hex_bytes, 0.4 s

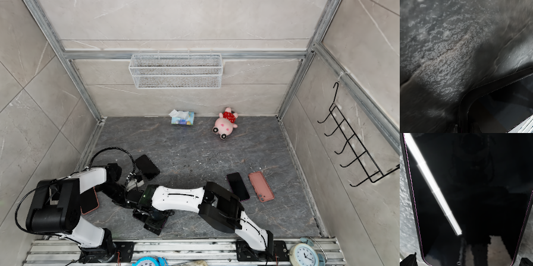R -158 862 228, 1 100 -3, 40 3 92, 79. L -289 872 290, 50 84 -21, 77 -54 -34, 13. Camera 888, 0 77 64, 100 0 0

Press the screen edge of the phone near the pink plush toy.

80380382C8008008001FC83C7ED8977FF81E86FFFF
